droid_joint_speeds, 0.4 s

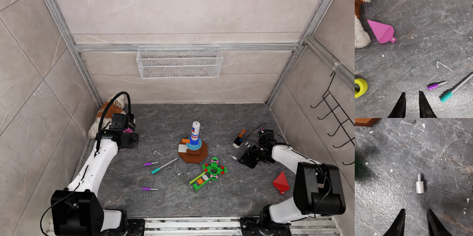R joints -4 88 45 -32 -20 -47, 300 -275 50, 29 33 -90, 71 -70 -3, 30. L joints -4 78 64 -47 0 2, 338 281 176, 49 -4 -87, -11 -99 -2, 18. Camera -122 67 897, 64 -1 -77, -1 -100 0

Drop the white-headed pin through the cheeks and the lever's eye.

[-0.35, 0.06, -0.52, 0.89, -0.69, -0.06, 0.67, 0.00, 0.00, 0.00, 0.00, 0.00, 0.00, 0.80]
